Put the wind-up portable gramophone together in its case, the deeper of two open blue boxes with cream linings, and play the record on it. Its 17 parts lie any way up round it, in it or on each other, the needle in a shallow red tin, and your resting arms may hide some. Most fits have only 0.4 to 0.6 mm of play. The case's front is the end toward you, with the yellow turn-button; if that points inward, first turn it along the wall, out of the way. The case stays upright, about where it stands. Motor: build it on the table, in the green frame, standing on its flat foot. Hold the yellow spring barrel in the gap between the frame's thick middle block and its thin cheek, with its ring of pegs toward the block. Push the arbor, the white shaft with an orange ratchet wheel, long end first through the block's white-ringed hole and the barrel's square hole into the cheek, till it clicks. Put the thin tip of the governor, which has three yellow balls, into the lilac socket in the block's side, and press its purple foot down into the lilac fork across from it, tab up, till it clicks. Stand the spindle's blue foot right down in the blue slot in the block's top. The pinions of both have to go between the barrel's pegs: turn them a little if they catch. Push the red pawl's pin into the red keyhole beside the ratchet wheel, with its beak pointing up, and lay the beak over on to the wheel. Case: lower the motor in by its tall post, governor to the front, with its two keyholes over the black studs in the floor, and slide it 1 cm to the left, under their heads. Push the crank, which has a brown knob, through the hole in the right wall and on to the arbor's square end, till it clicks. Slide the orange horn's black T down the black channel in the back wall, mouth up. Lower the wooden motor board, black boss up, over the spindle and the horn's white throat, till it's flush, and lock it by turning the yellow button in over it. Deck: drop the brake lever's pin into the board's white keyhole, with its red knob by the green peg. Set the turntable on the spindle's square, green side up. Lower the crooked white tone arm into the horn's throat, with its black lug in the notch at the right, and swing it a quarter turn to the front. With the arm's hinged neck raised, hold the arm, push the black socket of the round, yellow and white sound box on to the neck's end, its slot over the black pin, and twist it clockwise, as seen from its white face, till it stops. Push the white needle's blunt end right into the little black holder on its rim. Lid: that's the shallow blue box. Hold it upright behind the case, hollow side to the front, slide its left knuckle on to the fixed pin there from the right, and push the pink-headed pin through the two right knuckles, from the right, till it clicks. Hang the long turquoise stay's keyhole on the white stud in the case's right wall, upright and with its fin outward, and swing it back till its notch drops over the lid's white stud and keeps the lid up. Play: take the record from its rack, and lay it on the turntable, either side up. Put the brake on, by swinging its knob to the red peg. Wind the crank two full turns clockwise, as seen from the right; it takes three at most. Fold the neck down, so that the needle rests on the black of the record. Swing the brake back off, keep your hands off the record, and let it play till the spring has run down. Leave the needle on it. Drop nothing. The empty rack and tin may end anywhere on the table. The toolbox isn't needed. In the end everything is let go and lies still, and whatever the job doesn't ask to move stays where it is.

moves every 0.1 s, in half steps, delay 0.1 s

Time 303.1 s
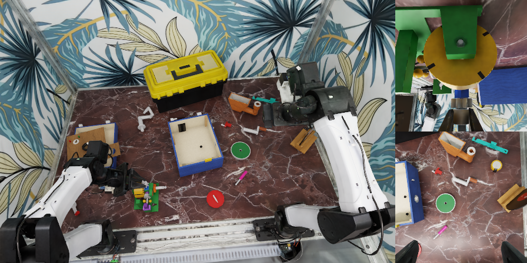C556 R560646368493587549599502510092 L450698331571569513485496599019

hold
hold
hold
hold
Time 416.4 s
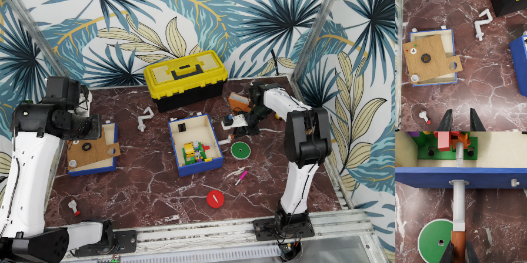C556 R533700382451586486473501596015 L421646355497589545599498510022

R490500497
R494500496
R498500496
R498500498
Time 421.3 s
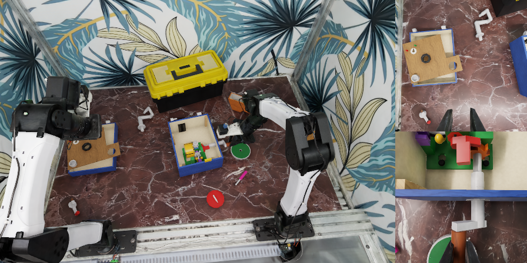C556 R529704374451586486473500596015 L421646355497589545599498510022

R479490492497498512490
R475488492495496514490
R469486489495496516490
R465484487495496518490
R467484487495496518490
R467484487495496518490
R467484487495496518490
R467486487495496518490
R467484487495496518490
R467484487495496518490
R467486487495496518490
R467484487495496518490
R467484489495496518490
R467486487495496518490
R467486487495496518490
R467484487495496518490
R475490492497496512490
R484494495497498508490
R490496497500498504490
R496500500500500500490
R496500500500500502514
R494498500500498502514
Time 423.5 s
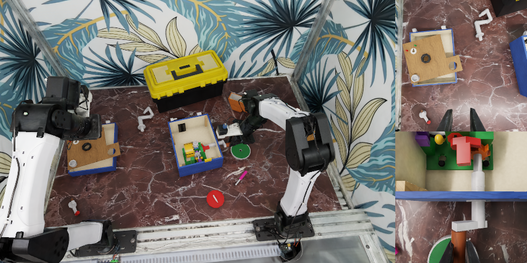C556 R529704374451586486474501597015 L421646355497589545599498510022

R494500500500498502512
hold
R508500505
R510500505
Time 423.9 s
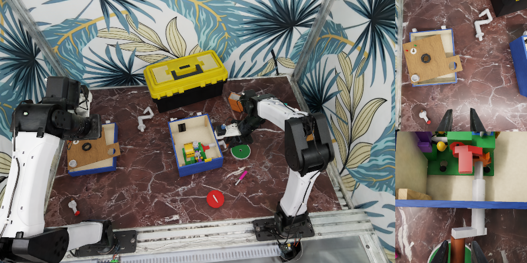C556 R527703374451586486472500596027 L421646355497589545599498510022

R508502505
R508500503
R514488503
R522474506
R533458519497514494500
R540446531493526489500
R542458546486548481500
R544476552478566472500
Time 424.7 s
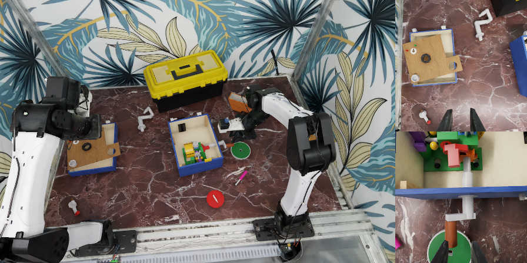C556 R530697378450586489479500598027 L421646355497589545599498510022

R544498556472578470500
R545514558469586467500
R549524560468590469523
R553522563470594469523
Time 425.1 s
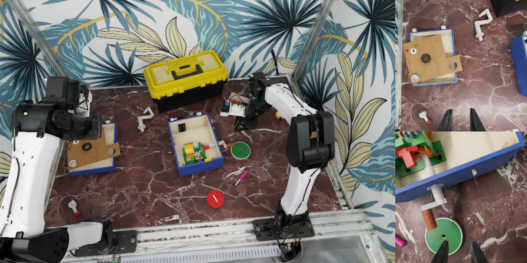C556 R534693388457590498514509599033 L421646355497589545599498510022

R555518563476596472512
R555514565480598472500
R555516563482598474500
R557516565484600475500
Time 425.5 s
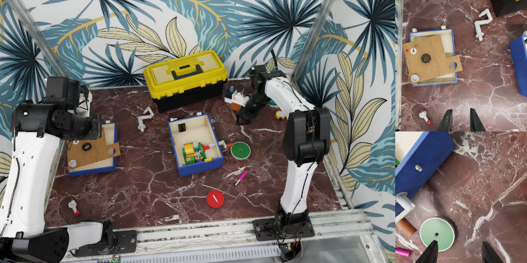C556 R540693399468595506555514582050 L421646355497589545599498510022

R559516565488600477500
R561514563492600479500
R561512561496600482500
R563510563498602482500
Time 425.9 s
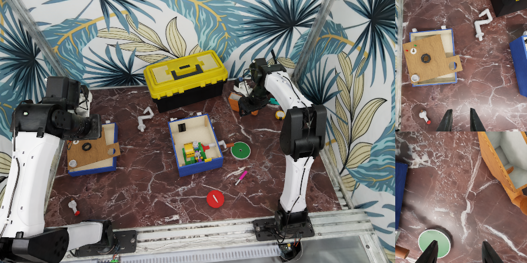C556 R546692409480597513587511549050 L421646355497589545599498510022

R563510563501602484500
R565510562503602484500
R565510558507602487500
R567508558509600487500
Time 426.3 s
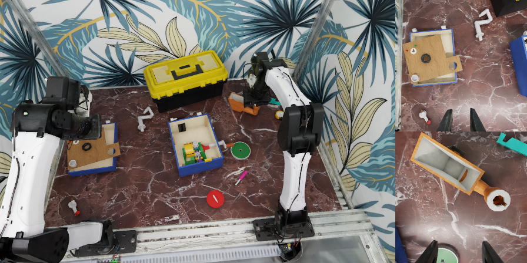C556 R553691418492598521600507505050 L421646355497589545599498510022

R560508547509586489500
R553510539509570489500
R540514523505546488500
R531516517503530490500
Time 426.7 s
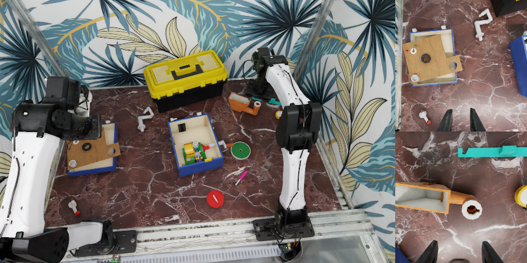C556 R559689423502597526595506469050 L421646355497589545599498510022

R527518516501518490500
R523518514501512490500
R523518516501510490500
R523518514501508490500
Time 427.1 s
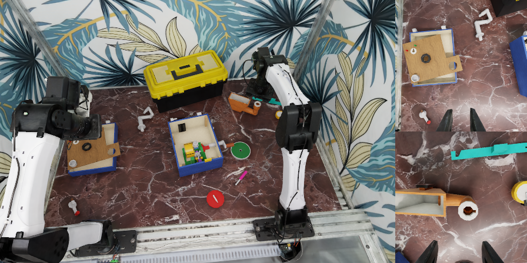C556 R560689424504597526592506462050 L421646355497589545599498510022

R519516514501506490500
R513508509500504494500
R507500509
R501494506
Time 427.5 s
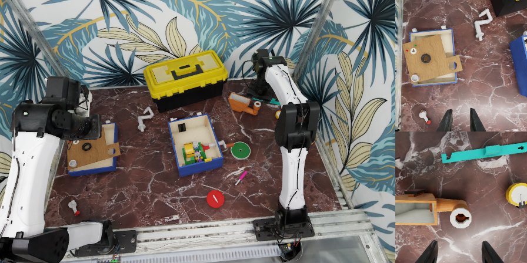C556 R562692425509597524591502459050 L421646355497589545599498510022

R500496504
hold
hold
hold
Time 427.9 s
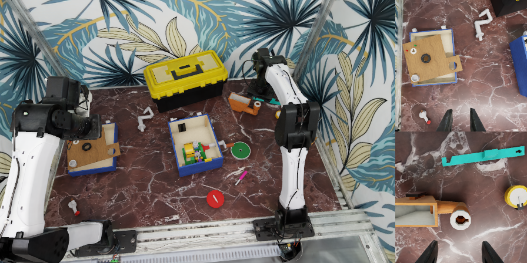C556 R563691425510596525591502459050 L421646355497589545599498510022

hold
R501522506
R503540510
R505552512
R504550504
R502546504
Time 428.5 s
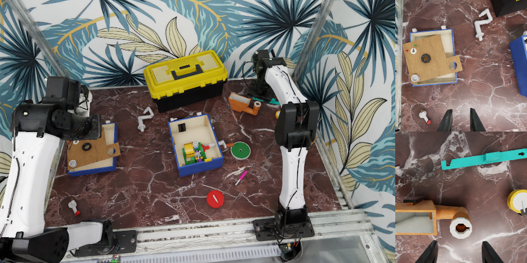C556 R564695427510596526591502458050 L421646355497589545599498510022

R500538504
R500534504500496500500
R502536502
R500530498
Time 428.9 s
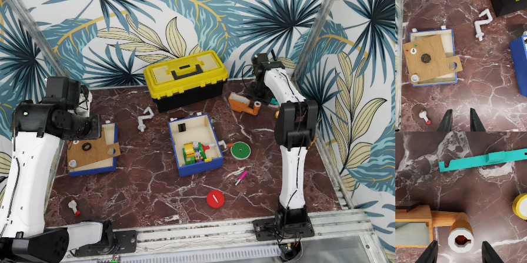C556 R564699428510596527591503458050 L421646355497589545599498510022

R500528498
R500528498
R502532498
R502532496
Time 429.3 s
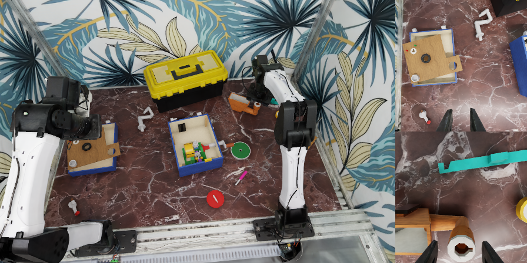C556 R564701429510596528591503458050 L421646355497589545599498510022

R502528494494496500500
R500522494
R499518492
R499512494
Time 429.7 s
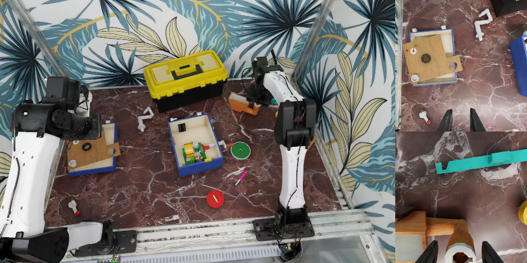C556 R564703429510596527591502458050 L421646355497589545599498510022

R499510494
R499510494
R499510494
R499510494
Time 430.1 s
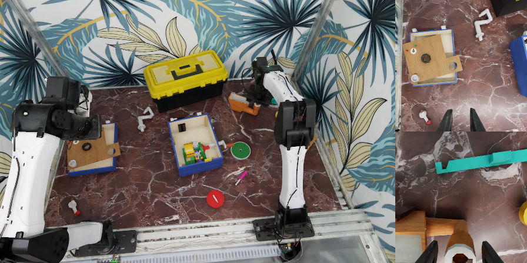C556 R564704429510596527591502459050 L421646355497589545599498510022

R499508494
R498504496
hold
hold
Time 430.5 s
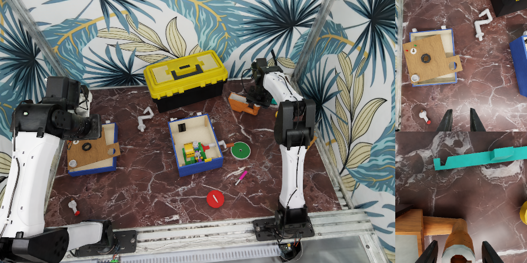C556 R564705428510596525591501460050 L421646355497589545599498510022

hold
R500500500502500500480
R500500500502500500480
R500496500502500500489
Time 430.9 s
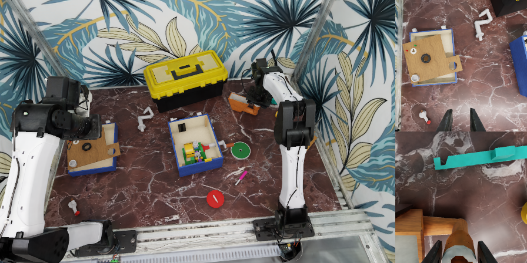C556 R564706428509596525591502460036 L421646355497589545599498510022

R500490504
R500488504
R500488504
R500488504502500500470
R500490504502500500470
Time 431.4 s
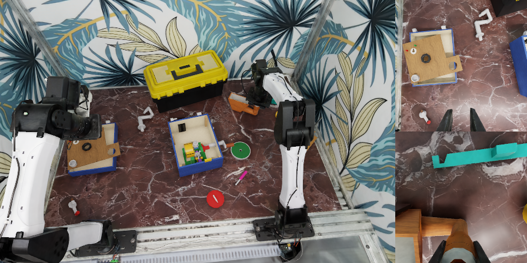C556 R564706428509596525591501460030 L421646355497589545599498510022

R500490504502500500471
R500490504502500500471
R500490502502500500471
R500490502
R500492502
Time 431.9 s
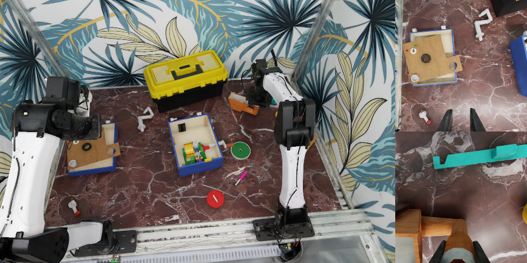C556 R564706428509596525591502460030 L421646355497589545599498510022

R500492502
R500494500
hold
hold
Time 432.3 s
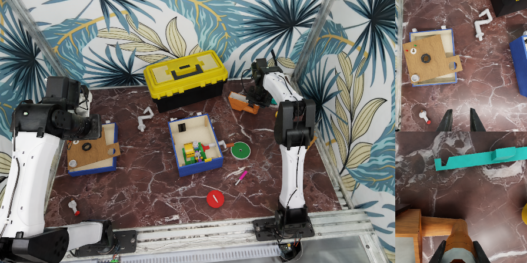C556 R564705429509596526591502460030 L421646355497589545599498510022

hold
R500484498
R500468498
R474434496504494500490
R448406496508486501490
R413392483512476501490
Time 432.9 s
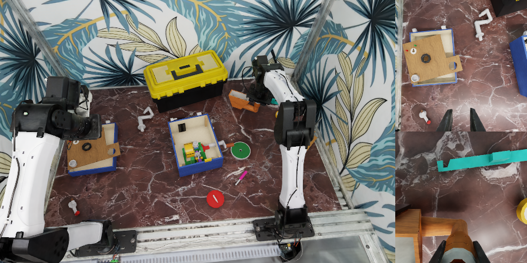C556 R564701429509596526592502460030 L421646355497589545599498510022

R380380472516468503490
R365376459520462504490
R365376453522460506490
R368400443516460503490
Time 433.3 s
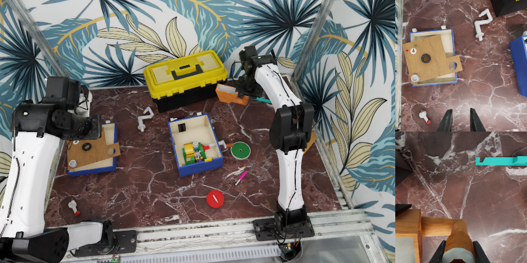C556 R546684425503594534597506476030 L421646355497589545599498510022

R367424437510458503490
R361468428500454498490
R358502420490452495490
R365526410485452493490
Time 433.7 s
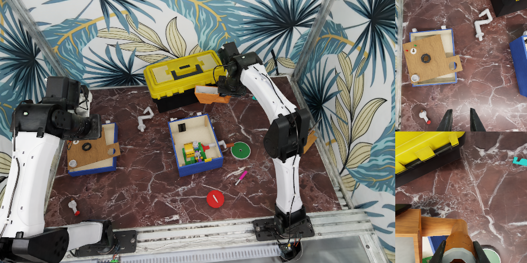C556 R524674415494592538600507499030 L421646355497589545599498510022

R369540407483454491490
R398546423483462491490
R423550439485470489490
R458546468489484491490
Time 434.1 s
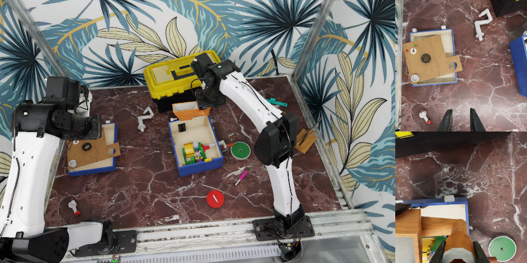C556 R504675401489594531597504522030 L421646355497589545599498510022

R479536486493492493490
R492528497494498496490
R494526500494498496490
R494526500494498498490
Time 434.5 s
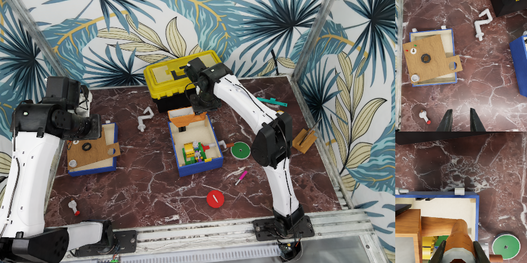C556 R502677398489595528596503526030 L421646355497589545599498510022

R492526501
R492524501
R494516501
R494506501
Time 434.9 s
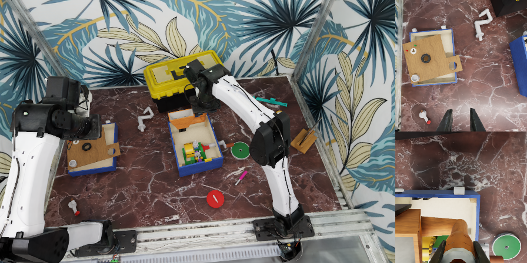C556 R501680398491596526596502527030 L421646355497589545599498510022

R496498502
R496496502
R496496502
R498496502
hold
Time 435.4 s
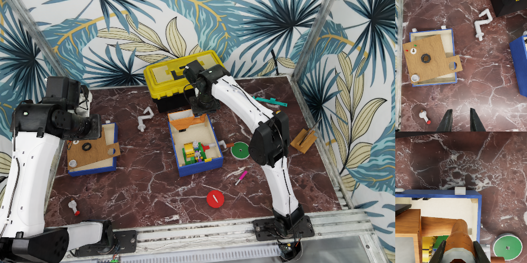C556 R501681398490596525596503527030 L421646355497589545599498510022

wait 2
R502514504500500496490
R503524506499498494490
R505528506499498492490
R505534506499500492490
R505534506499500492490
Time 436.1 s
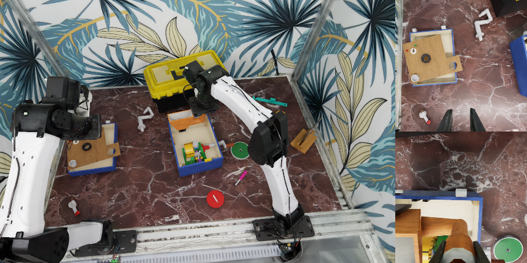C556 R501682399490596525596502528030 L421646355497589545599498510022

R508534505500502494490
R508536505499502492490
R508532503499502492490
R508524505500502494490
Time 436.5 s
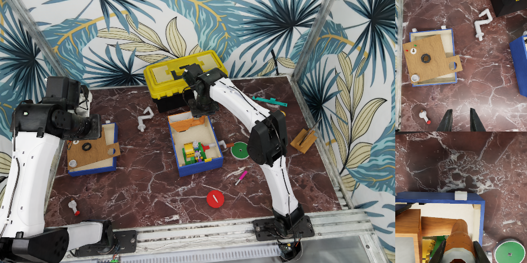C556 R500685400491597525596501528030 L421646355497589545599498510022

R506524502
R506528502
R508522503
R508516503
